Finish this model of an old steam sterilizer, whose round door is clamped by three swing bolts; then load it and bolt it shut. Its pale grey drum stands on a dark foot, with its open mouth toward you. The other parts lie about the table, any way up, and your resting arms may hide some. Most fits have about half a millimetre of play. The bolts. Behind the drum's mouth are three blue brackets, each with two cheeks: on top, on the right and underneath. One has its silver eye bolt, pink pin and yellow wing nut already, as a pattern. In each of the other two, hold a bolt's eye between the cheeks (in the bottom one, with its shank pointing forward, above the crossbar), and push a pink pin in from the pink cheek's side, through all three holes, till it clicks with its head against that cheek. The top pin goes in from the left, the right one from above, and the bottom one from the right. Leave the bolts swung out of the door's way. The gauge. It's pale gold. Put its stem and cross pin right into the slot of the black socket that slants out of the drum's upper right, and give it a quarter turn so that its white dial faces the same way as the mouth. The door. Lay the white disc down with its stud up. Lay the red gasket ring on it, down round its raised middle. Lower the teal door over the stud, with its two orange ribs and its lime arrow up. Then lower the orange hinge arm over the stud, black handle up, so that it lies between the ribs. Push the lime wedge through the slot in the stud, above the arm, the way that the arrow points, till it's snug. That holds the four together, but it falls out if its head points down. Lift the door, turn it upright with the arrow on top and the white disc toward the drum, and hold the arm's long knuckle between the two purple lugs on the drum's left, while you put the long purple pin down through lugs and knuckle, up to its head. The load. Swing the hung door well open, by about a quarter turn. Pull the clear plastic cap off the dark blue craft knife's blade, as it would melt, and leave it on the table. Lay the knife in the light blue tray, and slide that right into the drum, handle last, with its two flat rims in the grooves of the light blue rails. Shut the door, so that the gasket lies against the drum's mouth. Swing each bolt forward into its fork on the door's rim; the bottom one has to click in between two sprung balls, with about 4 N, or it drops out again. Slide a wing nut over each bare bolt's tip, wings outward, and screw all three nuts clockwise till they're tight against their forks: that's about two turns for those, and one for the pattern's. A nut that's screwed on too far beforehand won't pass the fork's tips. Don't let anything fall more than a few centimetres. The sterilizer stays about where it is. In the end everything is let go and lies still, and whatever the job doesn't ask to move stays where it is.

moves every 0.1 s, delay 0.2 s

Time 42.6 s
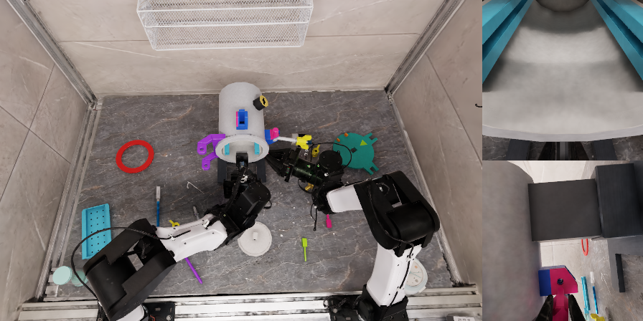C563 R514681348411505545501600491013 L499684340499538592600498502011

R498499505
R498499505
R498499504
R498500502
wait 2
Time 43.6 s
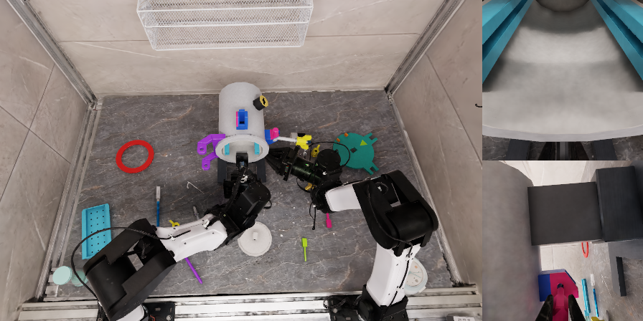C563 R513681350411505546501600490013 L499684340499538592600498502011

R499499501501501500490
R498500501
R498501500
R498500500
R498499500
R498498500
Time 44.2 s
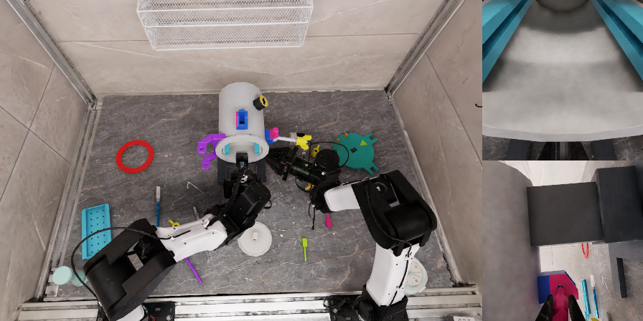C563 R513681350412505547501600490013 L499684340499538592600498502011

R498498500
R498498500
R498498501
R497498501
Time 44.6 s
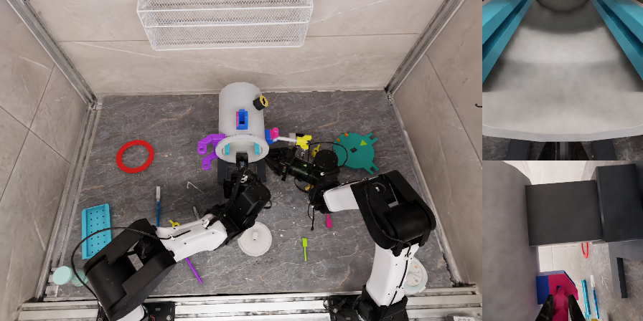C563 R512681350412505547501600490013 L499684340499538592600498502011

R497499501501501500490
R496499501
R495499501
R494499501
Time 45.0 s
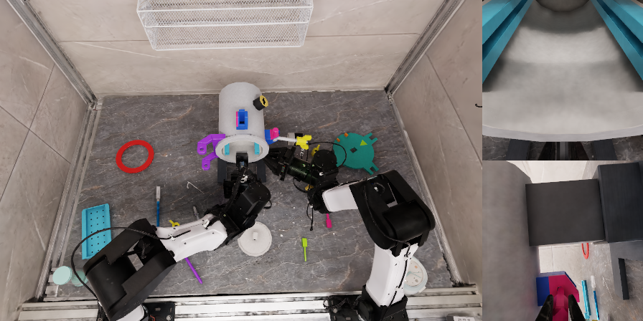C563 R511681350412505547501600491013 L499684340499538592600498502011

R494500501
R495500501
R497500501
hold
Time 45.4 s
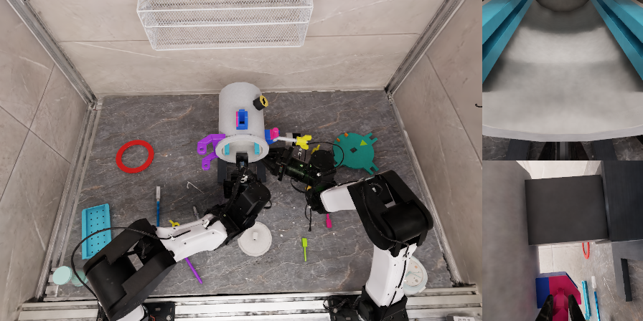C563 R509681349412505547501600491013 L499684340499538592600498502011

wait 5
R499500501
R498500501
R496500502
R493500502
R492500502
R493500501
